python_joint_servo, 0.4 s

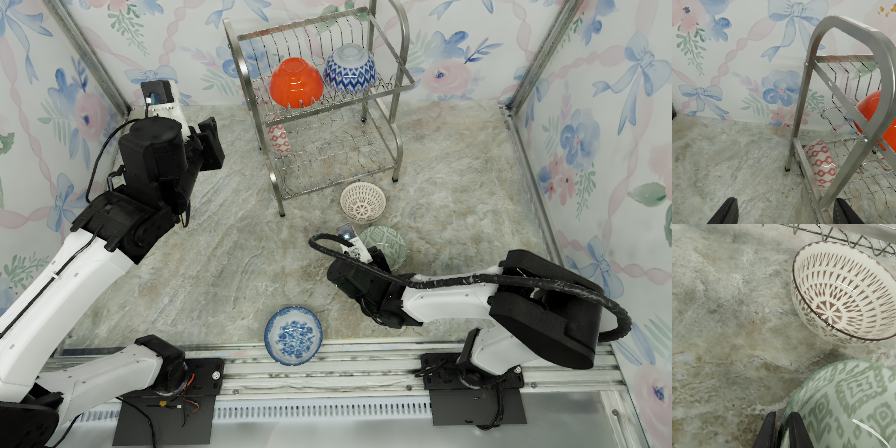R joints 62 86 29 9 41 19, 250 -78 57, 81 12 -57, 31 -92 25, 9. L joints -27 63 64 -17 -28 -15, 357 206 349, 96 1 -27, 5 -99 12, 53. Camera -105 -19 836, 48 -2 -88, -2 -100 1
right.servo_j([1.083, 1.508, 0.510, 0.154, 0.721, 0.331])
right.gripper.move(0.009)
left.servo_j([-0.473, 1.104, 1.113, -0.304, -0.487, -0.263])
left.gripper.move(0.053)

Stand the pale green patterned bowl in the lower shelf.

right.servo_j([1.010, 1.229, 0.632, -0.093, 0.551, 0.384])
right.gripper.move(0.000)
left.gripper.move(0.054)
